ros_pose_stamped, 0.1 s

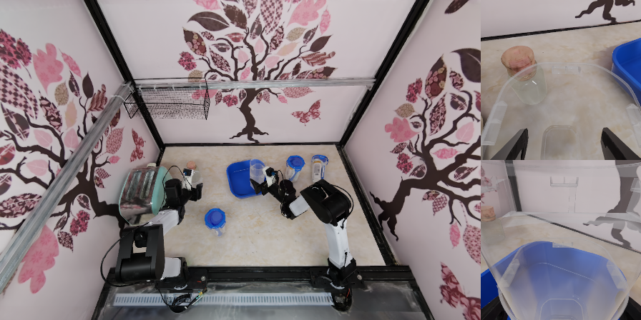R 434 -28 102, 79 61 -8, 62 -79 0, 92. L 383 289 115, 85 -20 -48, -23 -97 0, 68. Camera -124 50 910, 63 2 -77, 0 -100 -2
right_pose: {position: {x: 0.4343, y: -0.0277, z: 0.1024}, orientation: {x: -0.695, y: -0.238, z: -0.641, w: 0.222}}
right_gripper: {position: 0.0920}
left_pose: {position: {x: 0.3827, y: 0.2894, z: 0.1153}, orientation: {x: 0.856, y: -0.098, z: 0.505, w: 0.056}}
left_gripper: {position: 0.0678}

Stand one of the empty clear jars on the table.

right_pose: {position: {x: 0.4343, y: -0.0277, z: 0.1024}, orientation: {x: -0.694, y: -0.238, z: -0.642, w: 0.222}}
left_pose: {position: {x: 0.3875, y: 0.3009, z: 0.0998}, orientation: {x: 0.846, y: -0.073, z: 0.526, w: 0.044}}
left_gripper: {position: 0.0271}
